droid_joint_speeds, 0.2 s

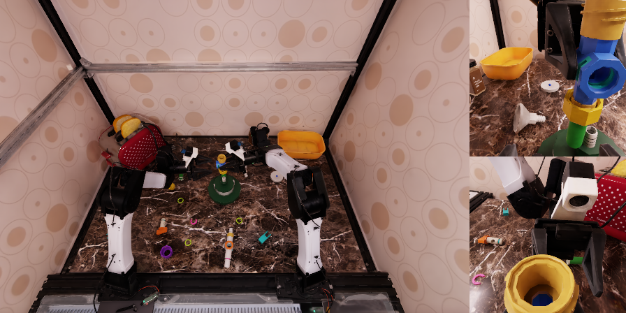R joints 22 120 93 -24 -72 -54, 409 -11 188, -9 97 -23, 99 11 6, 31. L joints -13 126 69 49 73 8, 435 50 141, 9 -100 -3, -100 -9 0, 58. Camera -131 -52 878, 64 -1 -77, -1 -100 1

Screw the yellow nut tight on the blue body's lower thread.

[0.00, 0.01, 0.02, -0.02, 0.01, -0.02, 0.77, -0.14, 0.00, 0.04, 0.10, -0.04, -0.07, 0.35]
